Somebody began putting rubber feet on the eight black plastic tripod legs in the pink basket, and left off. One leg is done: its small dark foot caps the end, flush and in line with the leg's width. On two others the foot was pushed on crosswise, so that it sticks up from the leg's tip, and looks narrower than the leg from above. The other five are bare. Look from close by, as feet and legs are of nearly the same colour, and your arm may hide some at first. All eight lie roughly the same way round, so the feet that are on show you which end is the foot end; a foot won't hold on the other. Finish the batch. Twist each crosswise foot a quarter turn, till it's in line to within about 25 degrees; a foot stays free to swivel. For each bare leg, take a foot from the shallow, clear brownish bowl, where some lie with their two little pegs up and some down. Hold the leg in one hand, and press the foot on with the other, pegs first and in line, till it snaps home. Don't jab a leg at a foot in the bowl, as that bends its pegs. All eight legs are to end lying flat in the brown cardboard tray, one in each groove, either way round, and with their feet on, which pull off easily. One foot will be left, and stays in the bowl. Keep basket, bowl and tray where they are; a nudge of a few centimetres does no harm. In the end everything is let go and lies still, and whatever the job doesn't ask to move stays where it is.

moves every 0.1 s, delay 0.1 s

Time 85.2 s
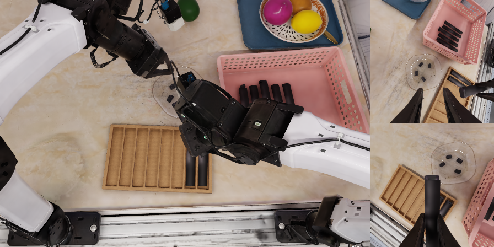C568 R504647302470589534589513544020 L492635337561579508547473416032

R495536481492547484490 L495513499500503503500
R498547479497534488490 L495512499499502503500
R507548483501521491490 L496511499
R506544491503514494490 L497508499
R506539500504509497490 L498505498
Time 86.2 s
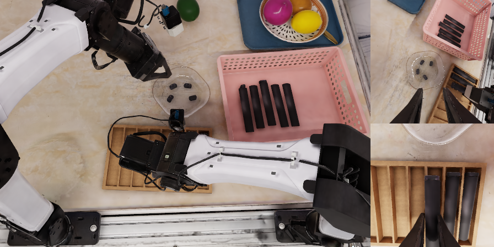C568 R497670291499595530600501499020 L491639337558581507545474415032

R506506506505502496490
R506506505504502496490
R506506504504502496490
R505504502502501497490
R503502501
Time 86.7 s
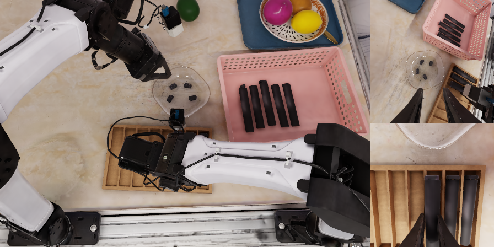C568 R497671293501594533600500497020 L491639337558581506545474415032

R502501500
hold
R502501499
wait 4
R500500499500500500514
R500500499500500500511
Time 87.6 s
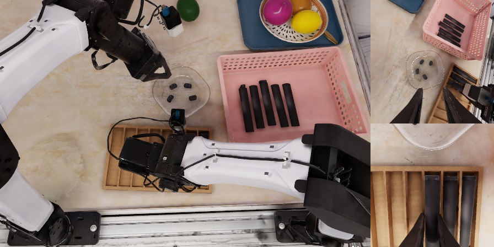C568 R498672293502594534600499497020 L491639337558581506545474415032

R500500499500500500510
hold
hold
hold
R501487500
R502475501
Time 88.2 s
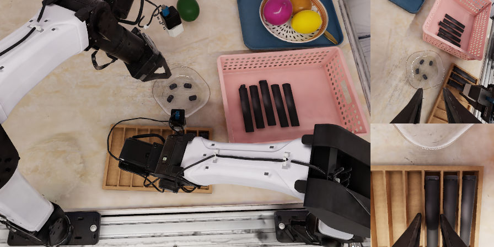C568 R498672293503594534600499497031 L491639337558581506545474415032

R515459508500499501500
R524444516500498503500
R537438522500497504500
R547443525499496502500
R555459523497494500500
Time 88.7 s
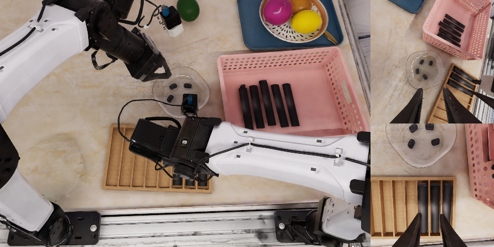C568 R506657298501594535600500496031 L491639337558581506545474415032

R559471521496492498500
R561482522496492499500
R559487523497491500500
R557491524498491501500
R554492525498490502500
